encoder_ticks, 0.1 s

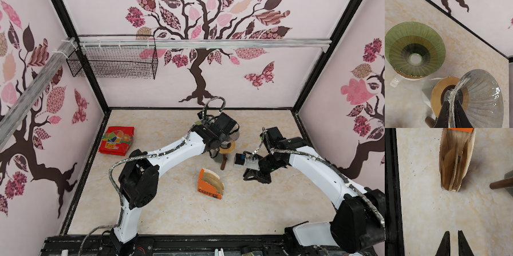R joints 16 78 60 -63 -29 -64, 219 -157 152, 1 51 -86, 99 -11 -6, 12. L joints -49 115 101 -37 -24 -67, 399 -47 193, 69 -16 -70, 27 -85 46, 6. Camera -152 57 885, 65 0 -76, 0 -100 0
2232,2935,2729,1336,1716,1320,12,1492,3351,3199,1629,1777,1287,6

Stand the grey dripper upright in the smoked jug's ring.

2232,2935,2729,1336,1716,1320,12,1499,3347,3157,1660,1792,1288,0
